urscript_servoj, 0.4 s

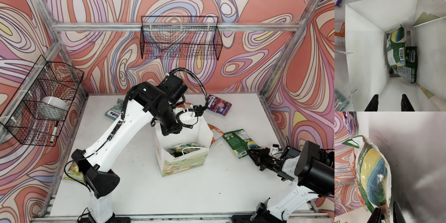R joints -35 101 27 19 -55 40, 315 -360 22, 74 48 -48, -40 -26 -88, 12. L joints -44 107 128 -89 5 37, 274 21 304, 21 -32 -92, -97 -18 -16, 27. Camera -124 60 880, 64 -1 -77, -2 -100 0
servoj([-0.6109, 1.7706, 0.4643, 0.3347, -0.9529, 0.6904]) # right
rq_move(223) # right
servoj([-0.7601, 1.8598, 2.2393, -1.5604, 0.0843, 0.6415]) # left
rq_move(183) # left

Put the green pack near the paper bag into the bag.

servoj([-0.6079, 1.5915, 0.5151, 0.1039, -0.9511, 0.6938]) # right
rq_move(229) # right
servoj([-0.7601, 1.8598, 2.2431, -1.5587, 0.0843, 0.6415]) # left
rq_move(181) # left
